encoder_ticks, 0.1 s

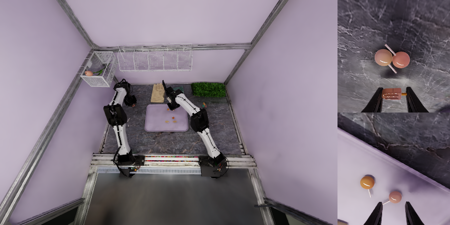R joints 33 148 136 -73 0 2, 436 -18 36, 8 6 -99, 50 -87 -1, 35. L joints 7 143 127 -74 0 -24, 477 362 29, -2 -1 -100, 51 -86 0, 32. Camera 0 0 850, 44 3 -90, 1 -100 -3
2428,3732,3597,1223,2052,2073,35,2125,3680,3495,1205,2051,1775,32

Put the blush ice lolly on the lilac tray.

2386,3669,3596,1184,2051,2053,38,2074,3591,3477,1178,2044,1853,26
